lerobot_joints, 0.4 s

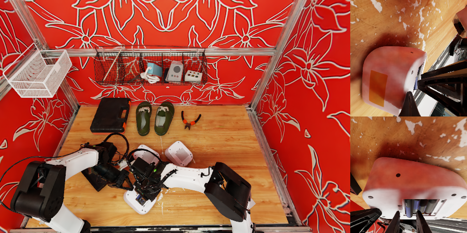R joints 63 110 75 -32 -14 99, 167 99 59, -4 43 -90, -56 -76 -34, 20. L joints -11 94 50 -57 44 15, 192 146 67, -27 -66 -70, -25 -65 71, 0. Camera -110 -45 873, 67 0 -75, 0 -100 0
{"right_j1.pos": 63.2, "right_j2.pos": 110.5, "right_j3.pos": 74.7, "right_j4.pos": -32.1, "right_j5.pos": -14.1, "right_j6.pos": 98.7, "right_grip.pos": 21, "left_j1.pos": -11.0, "left_j2.pos": 94.1, "left_j3.pos": 49.6, "left_j4.pos": -57.2, "left_j5.pos": 44.0, "left_j6.pos": 15.1, "left_grip.pos": 0}

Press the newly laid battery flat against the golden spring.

{"right_j1.pos": 67.2, "right_j2.pos": 108.5, "right_j3.pos": 74.2, "right_j4.pos": -32.1, "right_j5.pos": -8.9, "right_j6.pos": 102.2, "right_grip.pos": 4, "left_j1.pos": -11.0, "left_j2.pos": 94.6, "left_j3.pos": 48.9, "left_j4.pos": -56.3, "left_j5.pos": 41.5, "left_j6.pos": 15.1, "left_grip.pos": 0}
